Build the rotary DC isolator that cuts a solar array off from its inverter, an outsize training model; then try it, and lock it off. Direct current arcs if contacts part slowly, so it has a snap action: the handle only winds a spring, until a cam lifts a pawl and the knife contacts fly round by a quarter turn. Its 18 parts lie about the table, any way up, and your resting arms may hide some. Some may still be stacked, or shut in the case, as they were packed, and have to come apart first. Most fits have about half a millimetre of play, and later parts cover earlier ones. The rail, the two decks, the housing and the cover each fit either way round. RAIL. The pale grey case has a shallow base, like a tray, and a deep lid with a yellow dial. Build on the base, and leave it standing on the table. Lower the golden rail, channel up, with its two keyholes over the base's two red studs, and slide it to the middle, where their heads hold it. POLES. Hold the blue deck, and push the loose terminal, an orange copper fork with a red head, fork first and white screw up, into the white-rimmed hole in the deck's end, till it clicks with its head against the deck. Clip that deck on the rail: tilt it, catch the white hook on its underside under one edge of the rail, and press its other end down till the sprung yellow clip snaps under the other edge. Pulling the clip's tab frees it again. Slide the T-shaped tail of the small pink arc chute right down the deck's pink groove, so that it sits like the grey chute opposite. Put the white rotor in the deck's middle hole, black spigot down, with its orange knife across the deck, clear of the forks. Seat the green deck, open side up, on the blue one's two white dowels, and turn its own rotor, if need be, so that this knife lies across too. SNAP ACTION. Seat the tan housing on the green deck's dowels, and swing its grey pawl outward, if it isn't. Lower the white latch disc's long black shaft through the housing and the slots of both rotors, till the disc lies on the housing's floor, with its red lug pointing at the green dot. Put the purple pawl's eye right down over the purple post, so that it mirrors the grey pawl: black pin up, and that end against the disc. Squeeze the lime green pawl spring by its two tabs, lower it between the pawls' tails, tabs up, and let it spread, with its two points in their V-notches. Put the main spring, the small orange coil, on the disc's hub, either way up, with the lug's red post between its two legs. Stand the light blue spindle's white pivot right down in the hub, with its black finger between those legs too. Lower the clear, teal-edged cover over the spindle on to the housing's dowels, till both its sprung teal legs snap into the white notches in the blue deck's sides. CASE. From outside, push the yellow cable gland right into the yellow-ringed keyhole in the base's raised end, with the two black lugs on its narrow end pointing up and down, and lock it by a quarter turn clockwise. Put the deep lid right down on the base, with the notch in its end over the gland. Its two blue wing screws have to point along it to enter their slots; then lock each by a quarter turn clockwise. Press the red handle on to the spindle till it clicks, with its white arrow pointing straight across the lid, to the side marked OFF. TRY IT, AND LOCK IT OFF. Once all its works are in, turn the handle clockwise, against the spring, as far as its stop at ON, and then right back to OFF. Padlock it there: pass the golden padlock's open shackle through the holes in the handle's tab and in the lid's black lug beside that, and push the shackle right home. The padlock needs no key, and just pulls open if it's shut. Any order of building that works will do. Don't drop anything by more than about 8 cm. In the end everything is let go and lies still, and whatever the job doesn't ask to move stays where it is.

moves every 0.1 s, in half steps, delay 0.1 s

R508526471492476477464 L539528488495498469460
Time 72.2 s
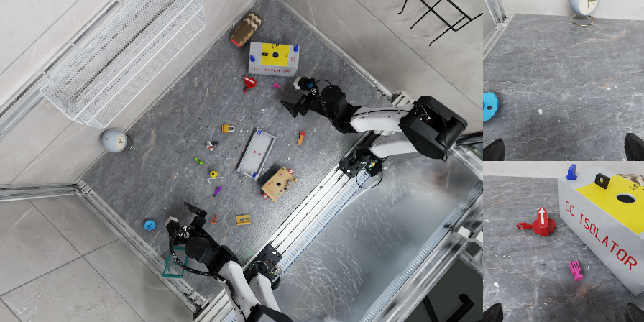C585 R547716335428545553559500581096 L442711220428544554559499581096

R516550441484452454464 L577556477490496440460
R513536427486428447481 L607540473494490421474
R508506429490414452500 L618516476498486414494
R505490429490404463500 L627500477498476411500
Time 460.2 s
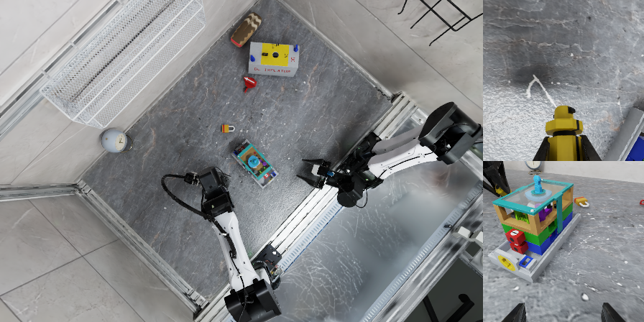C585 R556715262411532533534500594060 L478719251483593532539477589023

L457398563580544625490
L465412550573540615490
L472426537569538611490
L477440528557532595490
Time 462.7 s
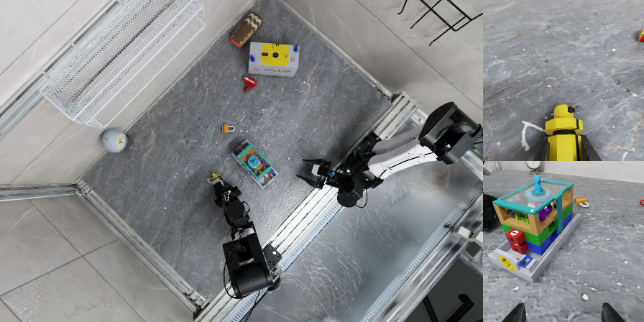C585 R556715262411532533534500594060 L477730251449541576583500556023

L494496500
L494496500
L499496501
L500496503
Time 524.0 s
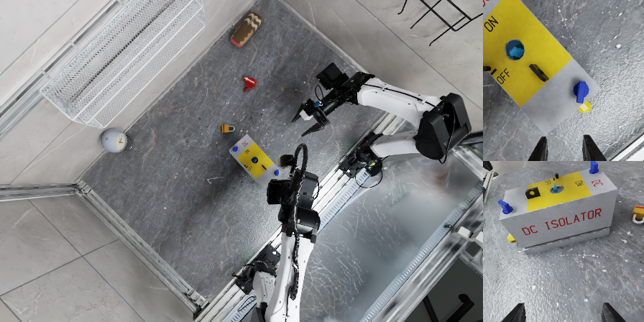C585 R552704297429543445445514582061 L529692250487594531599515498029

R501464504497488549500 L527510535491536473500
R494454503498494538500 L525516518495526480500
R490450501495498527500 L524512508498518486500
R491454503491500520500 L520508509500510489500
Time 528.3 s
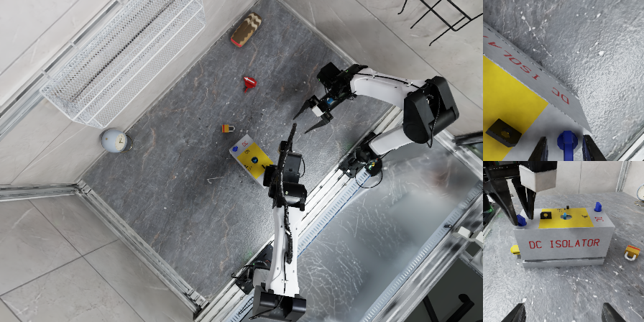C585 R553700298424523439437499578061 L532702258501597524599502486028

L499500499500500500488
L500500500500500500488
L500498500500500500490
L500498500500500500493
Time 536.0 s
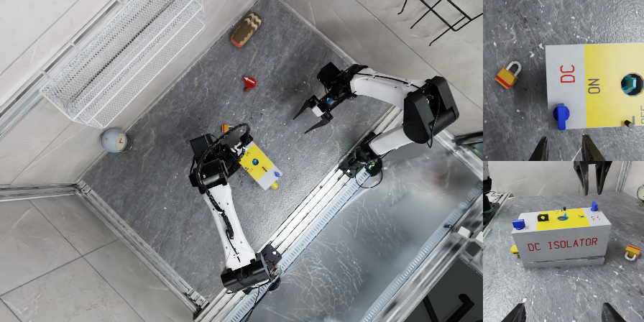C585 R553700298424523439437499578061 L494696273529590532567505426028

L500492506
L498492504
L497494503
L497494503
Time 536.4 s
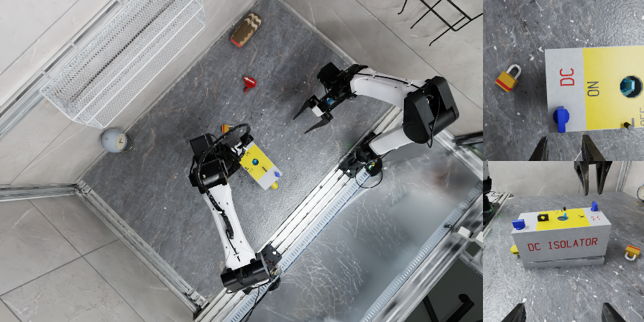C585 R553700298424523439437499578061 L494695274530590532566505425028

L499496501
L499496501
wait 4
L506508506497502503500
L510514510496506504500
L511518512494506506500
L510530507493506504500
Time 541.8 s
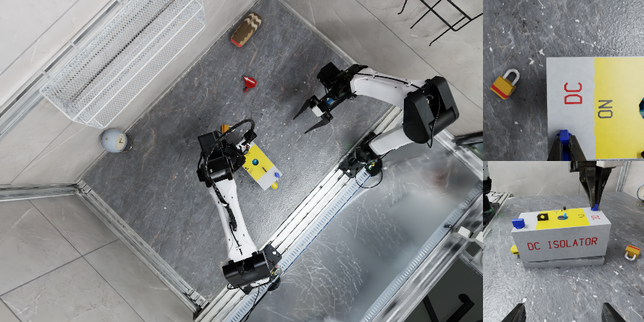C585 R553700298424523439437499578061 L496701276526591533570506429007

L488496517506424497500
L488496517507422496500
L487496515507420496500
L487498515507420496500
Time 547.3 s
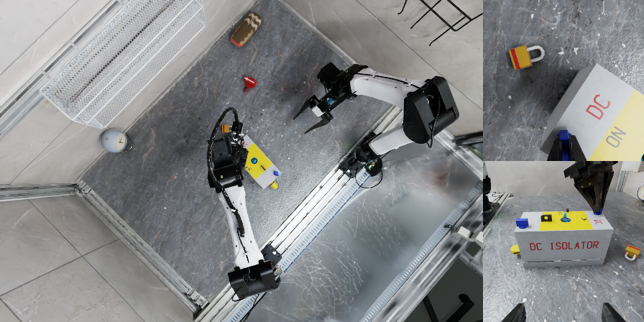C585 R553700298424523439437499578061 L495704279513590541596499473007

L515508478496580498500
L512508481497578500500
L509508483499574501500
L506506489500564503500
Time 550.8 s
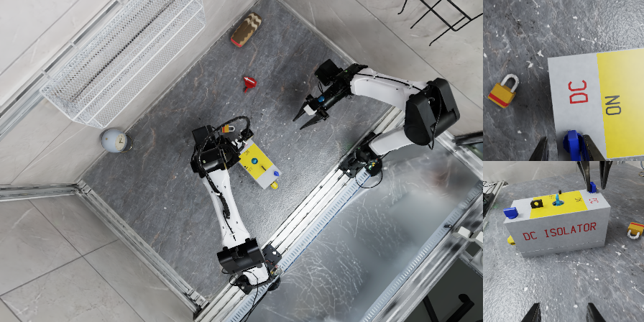C585 R551703300428535441440510579037 L494705279532590528561503421028

R476520545503520456500 L496464479494500497500
R460526574506534431500 L491446481496496498500
R448532591508542413500 L488430484500492500500
R435534611511552401500 L496424487501480501500
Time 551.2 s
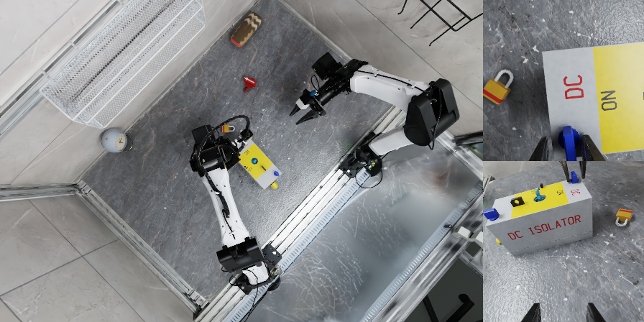C585 R547702306430548447449519584037 L494705278532592524561499421028

R430544627513560394500 L509426486500468503500
R427556635513572397500 L535426473490444504500
R431560637518580403500 L553420460483424505500
R438560630523586417500 L583408457484400507500
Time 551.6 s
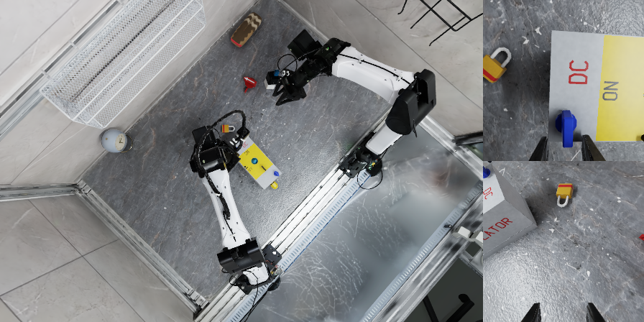C585 R530702324445577467479526594037 L493704274525595519575493434028

R441558624529590429500 L596404459487380510500
R456556608528584443500 L610414451493366504500
R461552598531578454500 L609424452501358507500
R470546581528562468500 L592442446507358507500
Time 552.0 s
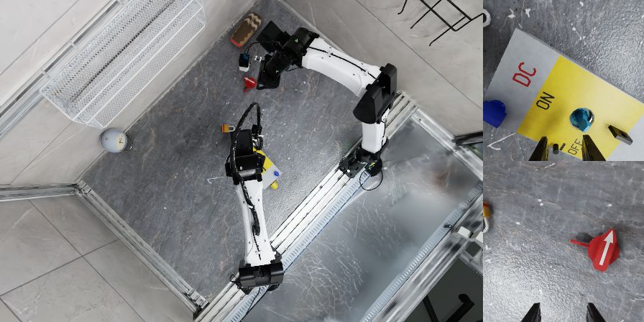C585 R516706340463593493521516597037 L511699267508599515598495479028

R470540573526550478500 L582452450517362509500
R487544551517534483500 L570456458524378508500
R499550537513524485500 L562456466527392508500
R506546524510514488500 L546454484528414504500
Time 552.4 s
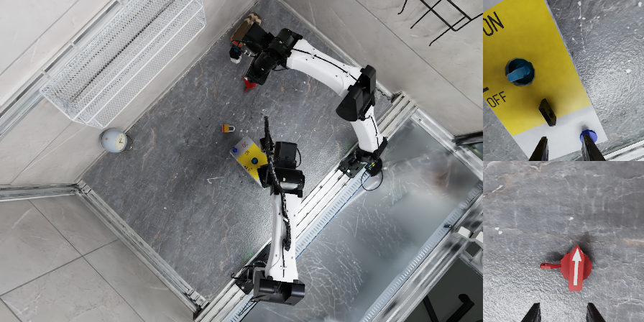C585 R511710347471595507541506591037 L527700258491599512593504536028

R505538520510510490500 L537454493528432501500
R504534518509506492500 L519462493524454499500
R502534517509506492500 L509474492518470499500
R501530518510504493500 L502470493514482498500
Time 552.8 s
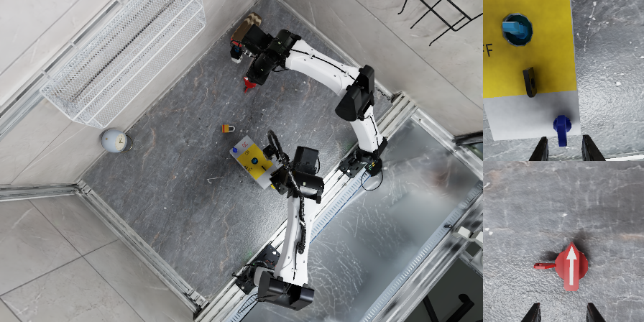C585 R512712348473596508544505590037 L533701256483598513578505562028

R501530518510504493500 L501460499516490496500
R500528514507504493500 L503452503516494496500
R498522510504502496500 L503452503516498496500
R498512507 L503452500514500495500
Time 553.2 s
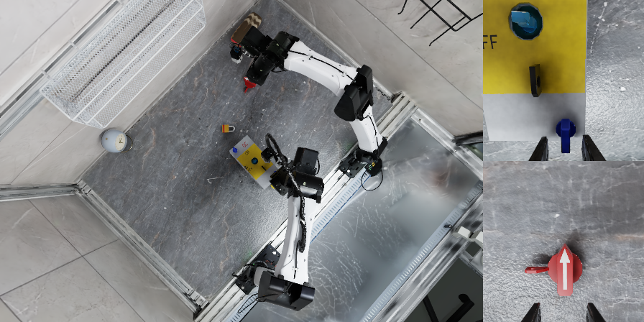C585 R512715349476596511546501589037 L533703256481597513574506567028

R498500504 L503452500513500496500
R499496501 L503456500513500496500
L503468500509500497500
R501496499 L503482500
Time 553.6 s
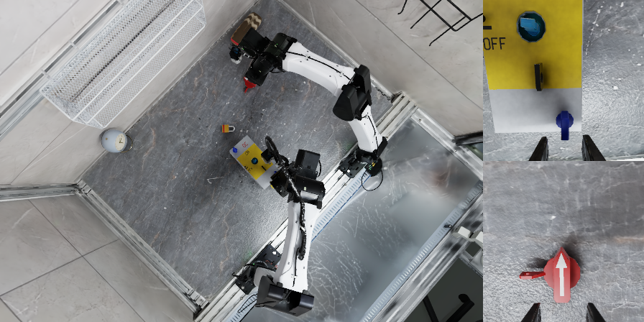C585 R512716350476596512546500589037 L533698256482597518574501567028

R501496499 L501492501
R501496499
R501496499
R501496499
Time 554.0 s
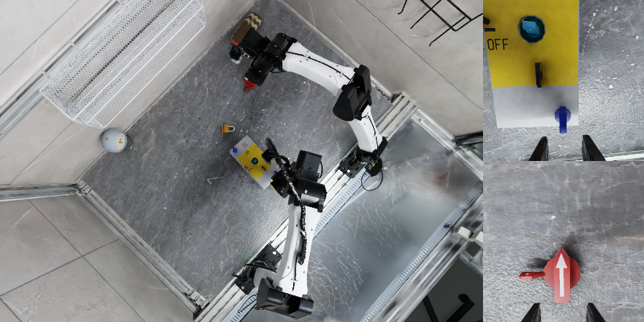C585 R512716350476596512546500589037 L533696256483597519574500567028

R501496499
R501496499
R501496499
R501496499
R500494500
R499494499
R493510498 L496516504500498500500
R489526500 L493528507501494499500
R490526501 L494526508
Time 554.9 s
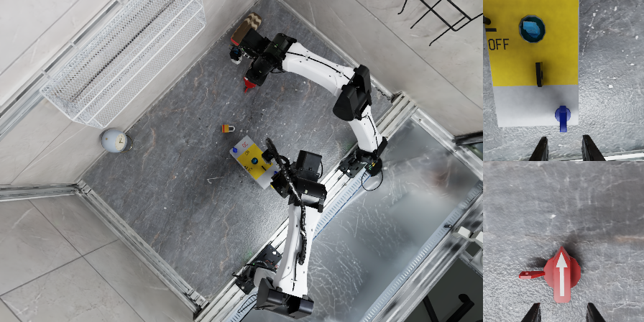C585 R512717350477597512546500589037 L533696256483597519574500567028

R487534501497498500500 L493534507
R486540502 L494534506
R486542502 L493536504
R486544502 L491536503
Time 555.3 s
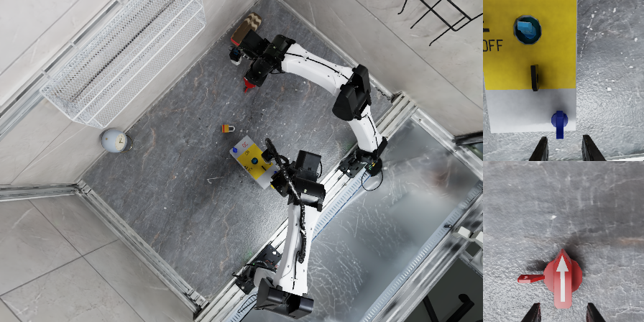C585 R511719350476596512546500589037 L534698256483596520573499568028

R487540504 L490536504
R489540503 L490536504496498501500
R490542501 L490532504
R492546500 L491526503
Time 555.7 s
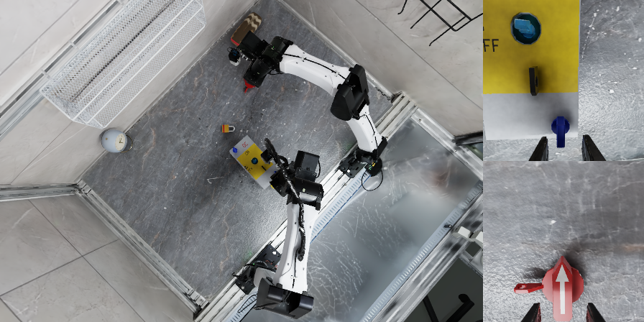C585 R510721351476596512546501589037 L533701257483596520573499568028

R492548500 L491524503
R493544498 L492522500
R493536498 L492522500
R493530498 L492522500
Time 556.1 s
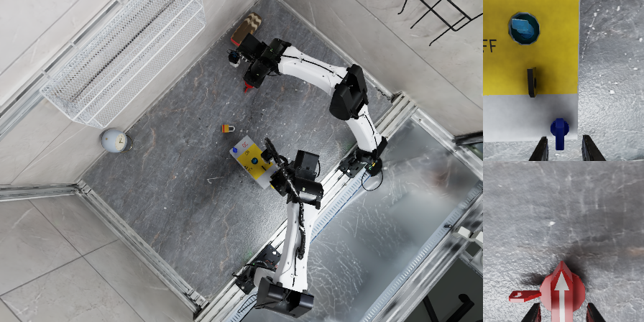C585 R510724351476596512546501589037 L533701257483596520573499568028

R493528498 L492520500
R494526497 L494516500
R494526497 L499508501
R496524496
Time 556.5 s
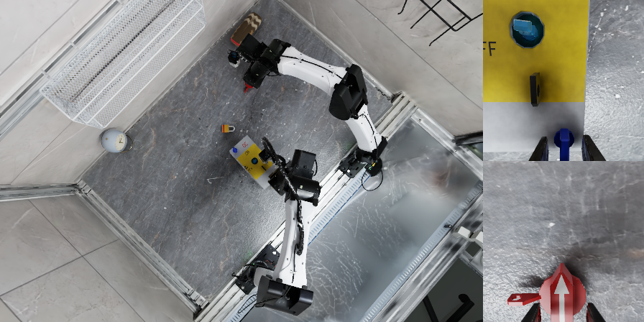C585 R510725351476596512546501589037 L532704257482597518572500569028

R497516497
R497504497
hold
hold
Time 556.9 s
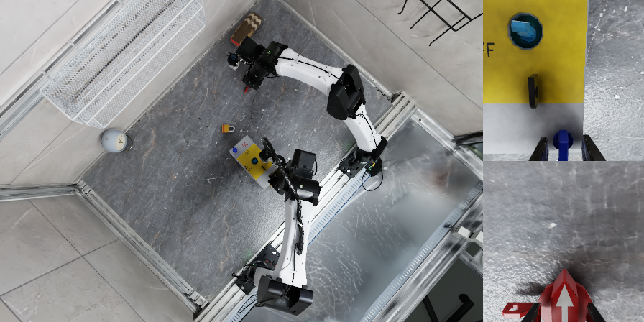C585 R509728350477597511545501589037 L532704257482597519572500569028

R500498500500500500463 L500500497500500500472
R500498500500500500463 L500500497500500500472
R500498500499500499484 L500500497500500500490
R500498500499500499484 L500498497500498500495
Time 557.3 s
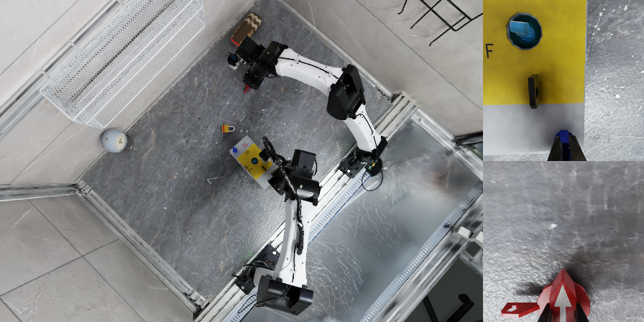C585 R509728350477597511545501589017 L532704257482597519573500568006

R500498500499500499484 L501500499500498500495
L500500497500498500495
hold
hold
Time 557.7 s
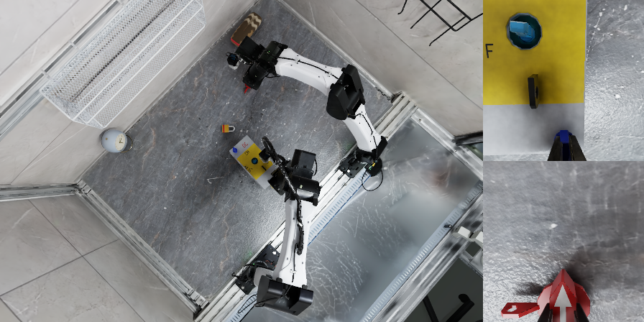C585 R509728350477597510545501589017 L532704257482597519573500568006

hold
hold
hold
hold
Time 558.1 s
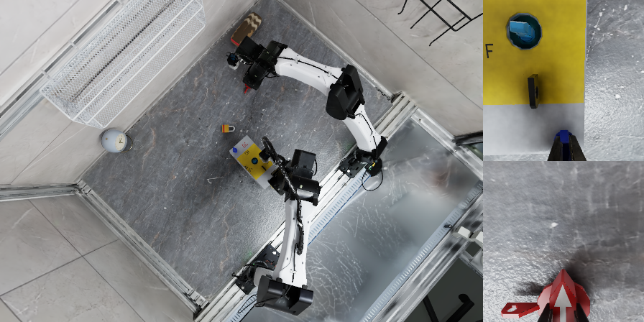C585 R509728350477597510545501589018 L532704257482597519573500568006

hold
L504500502501524499495
L508500506501550499495
L508500506501570499495
L508502506499582499495
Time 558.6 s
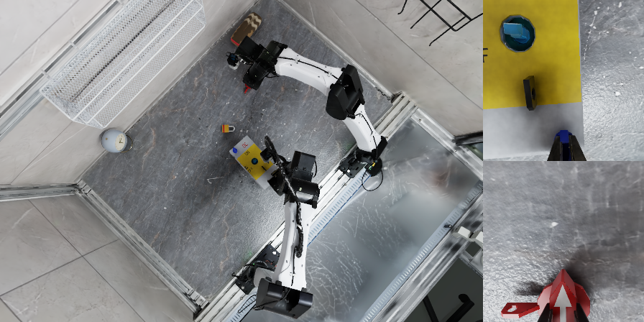C585 R509728350478597510545501589018 L532704257484596521579500561007

L510502505497588497495
L511502503499590496494
L511502503499592496494
L511502500497592497494
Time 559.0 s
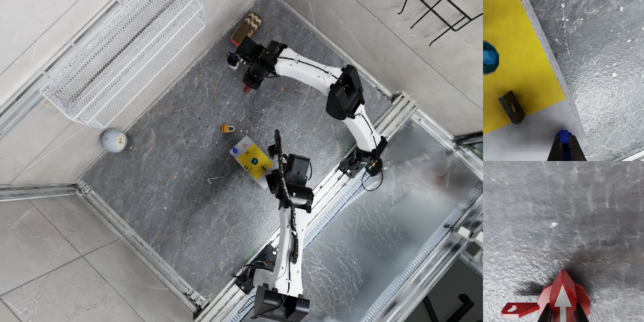C585 R509728350478597510545501589018 L532704257493596525596500529007

L511502500499592499494
L511502497499592499494
L510502496499594499494
L509502495499594499494
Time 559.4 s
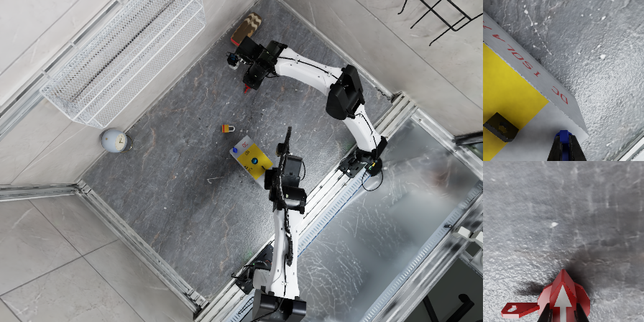C585 R509728350478597510545501589018 L532704257503597526600500491007

L507502493499594499494
L507502493499594499494
L506500494499590499494
L504500496499586501494
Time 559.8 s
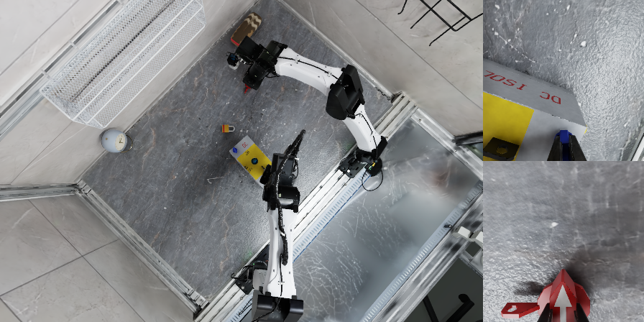C585 R509728350478597510545501589018 L533704257513596523589500454007

L503500500499574501494
L501500501499562501494
L501500501500544500494
L501498501499530499494
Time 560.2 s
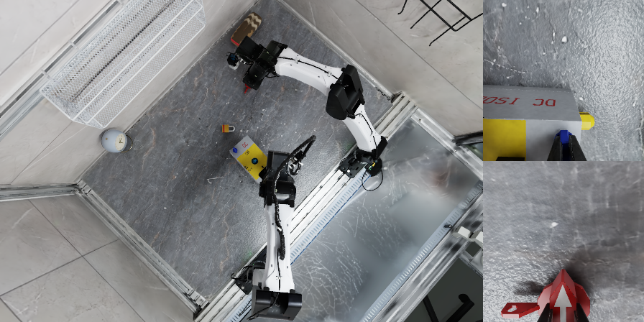C585 R509728350478597510545501589018 L533704257518597519571500430007

L500498503499520499494
L500500503499514499494
L500498503499512499494
L500498503499512499494
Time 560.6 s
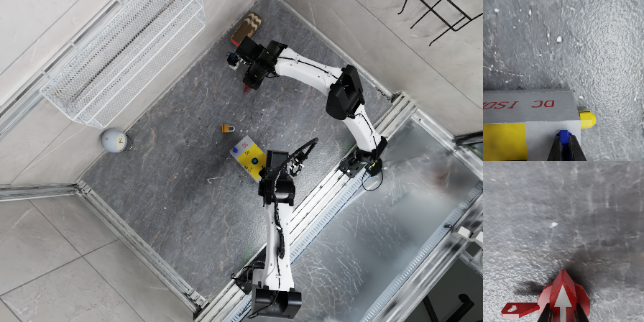C585 R509728350478597510545501589018 L533704257519597518566500425007

L500498503499510499494
L501500501500508500494
L501500501501508499494
L501500501501508499495
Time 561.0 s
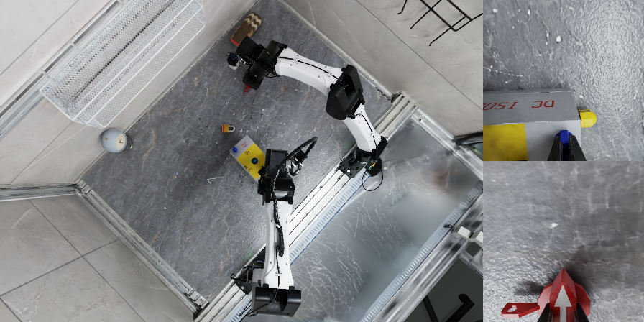C585 R509728350477597510545501589018 L533704257520597516566499425006

L501500501501508499495
L501500501500508500495
L501500501501506501495
hold
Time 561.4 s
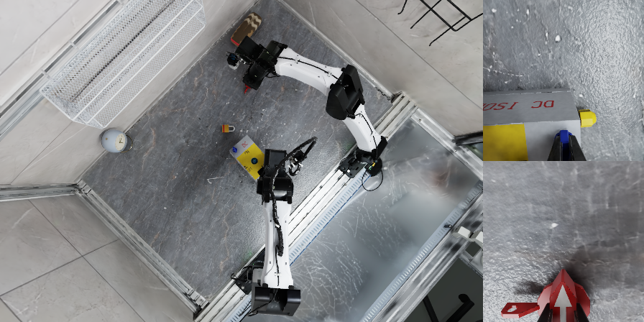C585 R509728350477597510545501589018 L532704257521597516565498424006

L504500502
L504500502
L503500503503504500525
L503500503503502500525
L501500501501496499518
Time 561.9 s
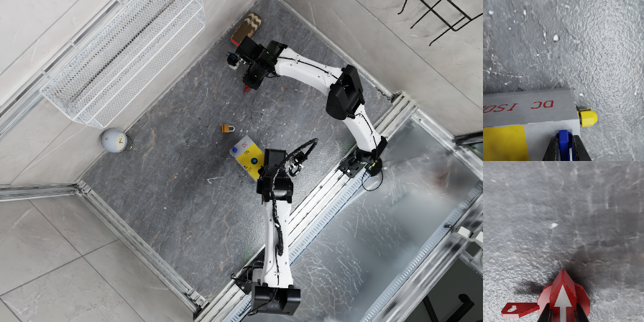C585 R509728350477597510545501589018 L532704257521597515561499421021

L503496503500488497500
L500496503500486497500
L500496503500486497500
R506478494 L497484494497486497500
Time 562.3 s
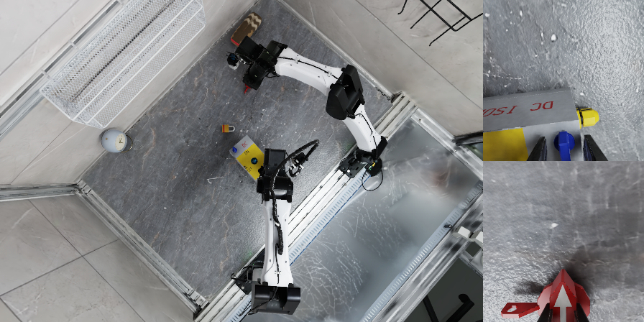C585 R509728350477597510545501589018 L532704257521597515559500419030

R514458489499498499490 L496474487496490498500
R513438473499492499490 L490454495501490501500
R514418459500486500490 L486434505508490503500
R512400428501472501490 L478430515521478513500
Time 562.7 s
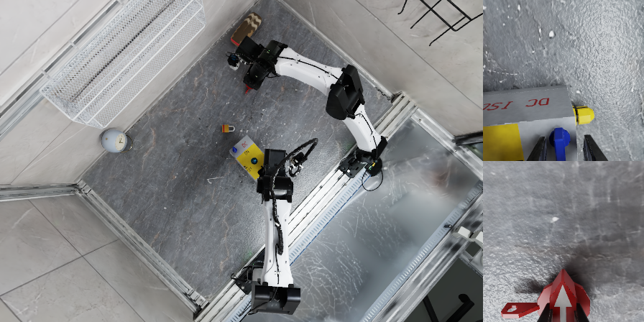C585 R510727349479597509545502589018 L532703256520597513562498422030

R511388398501460504490 L470436512529466522500
R515388370500450503490 L472446488540446531500
R521402353496444498490 L478456471551432537500
R524414354496442496490 L490460463563422534500
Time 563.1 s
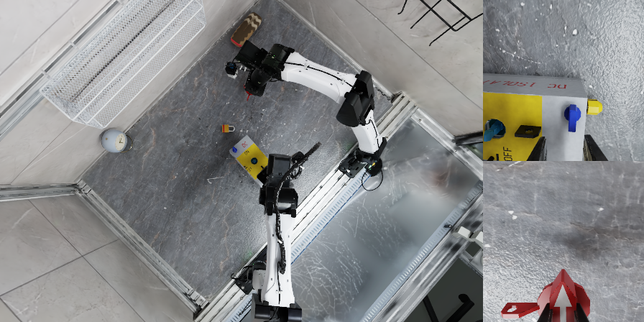C585 R510712336476597507528500596018 L529697254508596526572513432030

R528420355496442496490 L494454473577414526500
R529424356496440496490 L492454486593408508500
R531424355497440497490 L492456491605406494500
R528432352497438497490 L483462485617410475500
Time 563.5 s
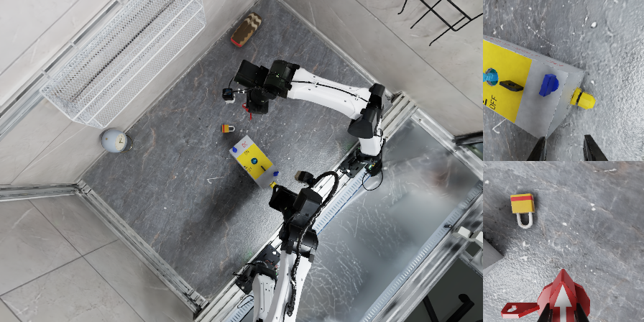C585 R509701314475597500498500600018 L533697243484584551585539463030

R528438349497438500490 L481464480626414461500
R528452349497438500490 L481474471626422452500
R528458352497438500490 L490478469624430448500
R529470365497444500490 L494480473609440452530
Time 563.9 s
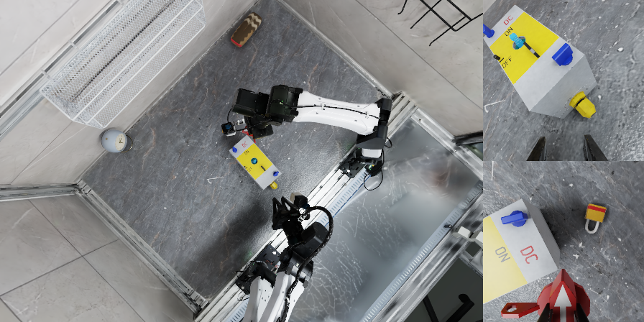C585 R509693291475596492467499594018 L533703233471556578593536509030

R529480379496448498490 L494480476596448456530
R525484407497460500490 L493474487576458464516
R520484428497468503490 L493476490560468470500
R520496457499478501490 L490472495544476477500
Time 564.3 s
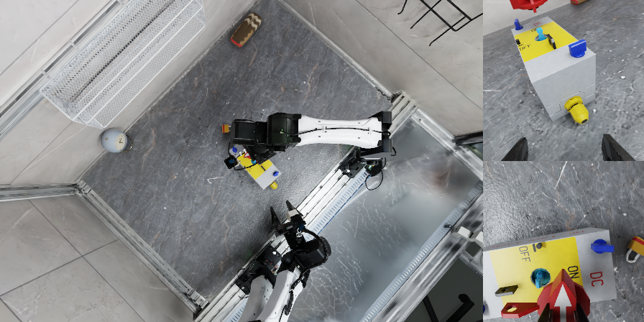C585 R509692272477596486444499583018 L535708228464531588593515533060

R519506474497486500490 L489470500532482484500
R523514486496492498490 L489472500523484489500
R523514492496494498490 L489478500516488496500
R520502492 L492482500513490499500
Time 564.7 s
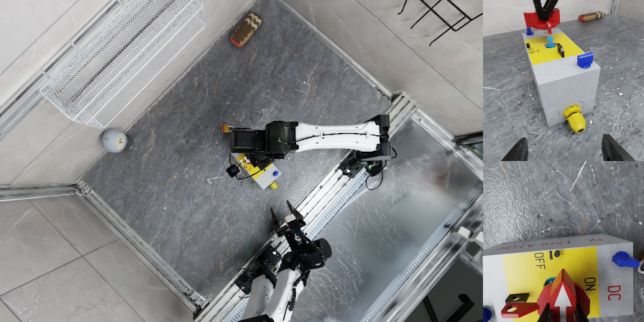C585 R510696268480597485439500579018 L535706228461524589592503540060

R516488493 L492482500510492502500
R514482492496498504490 L494486500510494502500
R516480493 L497488500506496500500
R519482493 L499494499
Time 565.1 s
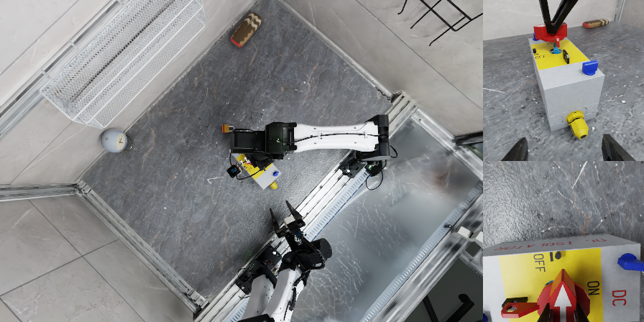C585 R510697268480597484439500579018 L534704228458521588590501543060

R519484493 L499498499
R516484493
R510490496
R509500497
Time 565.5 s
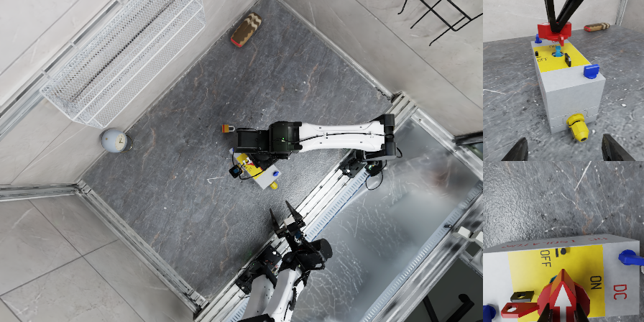C585 R512695268478596483438500579018 L533704228457519588590501543060

R507506499
R504506502
L503498503
L503498503
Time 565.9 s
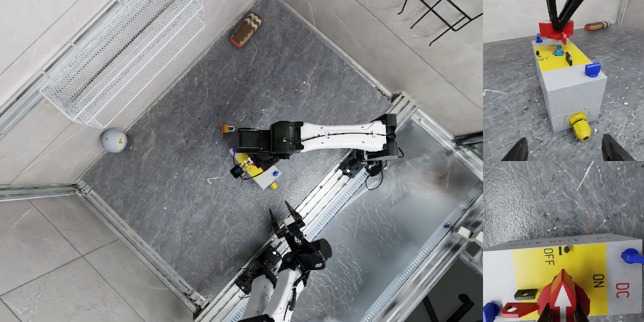C585 R513695267479596482438501579018 L533704228457520588590502543060

L503498503
L503498503
L503500503
hold
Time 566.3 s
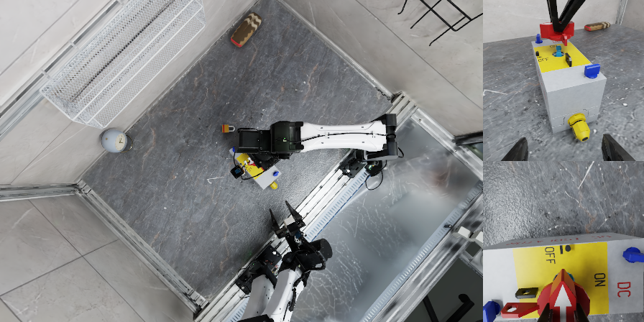C585 R513695267479596482438501578018 L533704228457520588590502543060

hold
hold
R503488509 L503502500500500500468
R509476519501498501490 L503502500500500500468
